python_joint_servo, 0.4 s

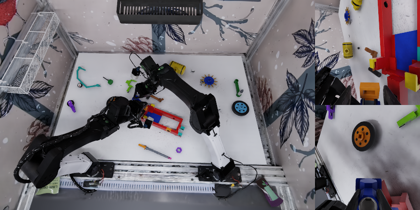R joints 41 132 123 -59 -31 9, 345 105 128, -10 62 -78, 58 -61 -55, 24. L joints -36 73 32 8 8 86, 285 67 122, 60 -59 -54, -47 28 -84, 43. Camera -100 -22 908, 45 3 -89, 4 -100 -1
right.servo_j([0.713, 2.304, 2.143, -1.035, -0.549, 0.159])
right.gripper.move(0.024)
left.servo_j([-0.631, 1.275, 0.565, 0.144, 0.140, 1.505])
left.gripper.move(0.043)

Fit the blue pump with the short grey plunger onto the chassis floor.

right.servo_j([0.712, 2.293, 2.145, -1.043, -0.551, 0.149])
right.gripper.move(0.000)
left.servo_j([-0.604, 1.015, 0.549, -0.108, 0.172, 1.522])
left.gripper.move(0.044)
